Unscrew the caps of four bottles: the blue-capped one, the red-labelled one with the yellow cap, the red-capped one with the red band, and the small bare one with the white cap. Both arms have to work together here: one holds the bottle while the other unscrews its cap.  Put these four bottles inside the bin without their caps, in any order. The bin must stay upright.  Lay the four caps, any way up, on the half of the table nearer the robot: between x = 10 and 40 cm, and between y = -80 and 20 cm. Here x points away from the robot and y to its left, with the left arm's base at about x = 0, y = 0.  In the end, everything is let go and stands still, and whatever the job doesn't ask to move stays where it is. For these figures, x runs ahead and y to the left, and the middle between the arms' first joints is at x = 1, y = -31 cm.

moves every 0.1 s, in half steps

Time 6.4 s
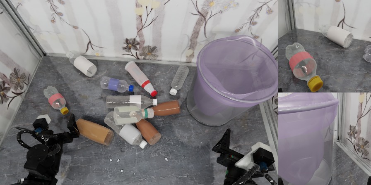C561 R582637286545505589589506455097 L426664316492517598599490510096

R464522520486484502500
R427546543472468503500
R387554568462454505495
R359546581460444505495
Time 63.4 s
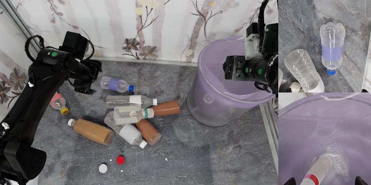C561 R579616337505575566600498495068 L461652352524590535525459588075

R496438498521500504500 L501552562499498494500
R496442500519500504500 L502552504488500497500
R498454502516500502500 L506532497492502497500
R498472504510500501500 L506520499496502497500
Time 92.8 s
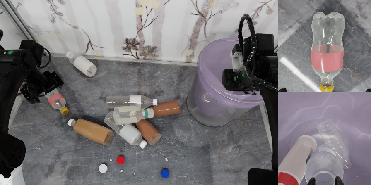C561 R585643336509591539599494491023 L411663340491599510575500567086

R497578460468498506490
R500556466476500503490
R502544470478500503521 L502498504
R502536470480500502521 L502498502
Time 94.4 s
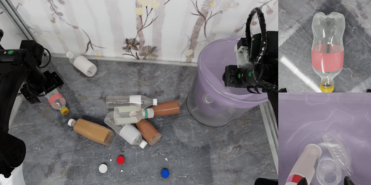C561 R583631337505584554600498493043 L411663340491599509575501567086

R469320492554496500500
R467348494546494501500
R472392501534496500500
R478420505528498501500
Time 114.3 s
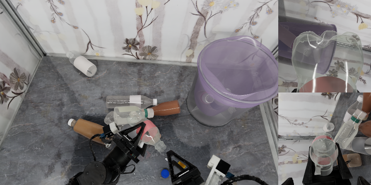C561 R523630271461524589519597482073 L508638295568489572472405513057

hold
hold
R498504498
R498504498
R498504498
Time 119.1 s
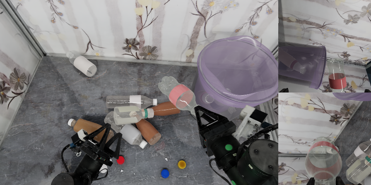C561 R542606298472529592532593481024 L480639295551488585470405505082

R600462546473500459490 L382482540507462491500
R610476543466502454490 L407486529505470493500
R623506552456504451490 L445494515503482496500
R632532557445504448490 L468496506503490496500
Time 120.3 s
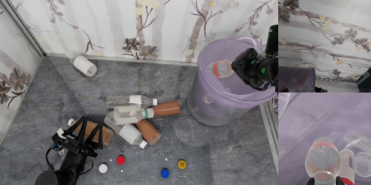C561 R582622339500577564569546444024 L466637300535484592466406497082

R502600532474492487490
R500590548485492490490
R494600533483494492490
R490606517483494494490
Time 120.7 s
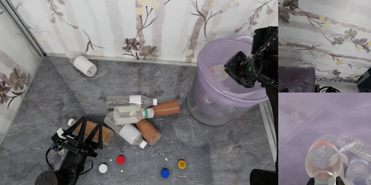C561 R584634345503582557571538442024 L466636300535484592466406496082

R488598497481494496490
R486586486480494498490
R488538487490496499490
R489516489494496499490
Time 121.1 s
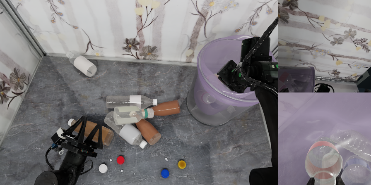C561 R584646345502586551572534440024 L466636300535484592466406496082

R488512487494496499520
R488510485494496499520
R488512483494496499517
R488512481492496499500
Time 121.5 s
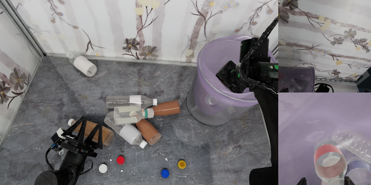C561 R583648345502586551572534440043 L466636300535484592466406496082

R490504483494496499500
R493492489
R497466478499494494500
R500442468501490490500
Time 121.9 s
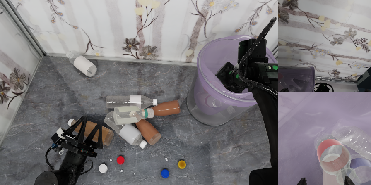C561 R582647343502587550574532441043 L466636300535484592466406496082

R496396468514486486500
R491356475528482483500
R485332476538482483500
R483324476543482485500
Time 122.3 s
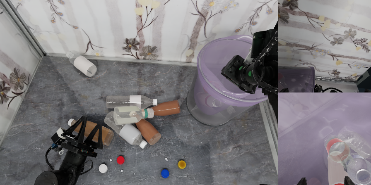C561 R580625339503579561581534453043 L466636300535484592466406496082

R489362479535488488540
R495400489525492491540
R498456500511496495523
R501492508
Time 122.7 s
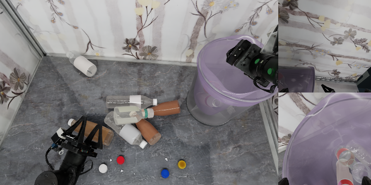C561 R578607336503568573585537462085 L466636300535484592466406496082

R501510508
R503512510
R503512510
R501510512
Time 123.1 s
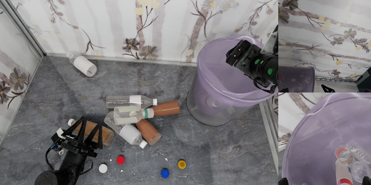C561 R578607335503569572585536462085 L466636300535484592466406496082

R501510512
R501512512
R501516512
R501518510
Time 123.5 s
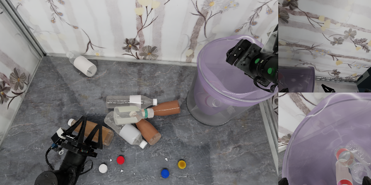C561 R579608336503569572585536462085 L466636300535484592466406496082

R501512508
hold
R500496500
R500494500
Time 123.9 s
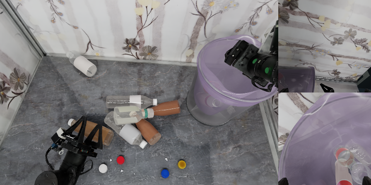C561 R579609337503570572585536462085 L466636300535484592466406496082

R500496500
R500496500
R500496500
R500496500
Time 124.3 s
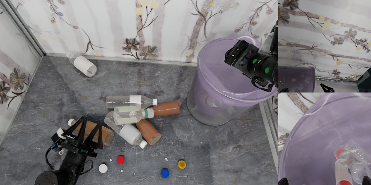C561 R579609337503570572585536462085 L466636300535484592467406497082

R500496500
R500496500
R500496500
R500496500
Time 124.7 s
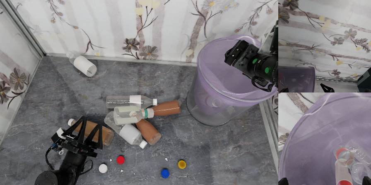C561 R579609337503570572585536462085 L466636300535484592467406497082

hold
hold
hold
hold
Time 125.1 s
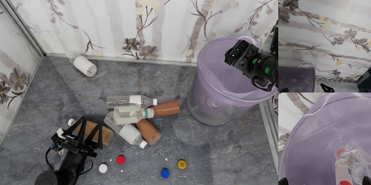C561 R579609337503570572585536462085 L466636300535484592467406497082

done
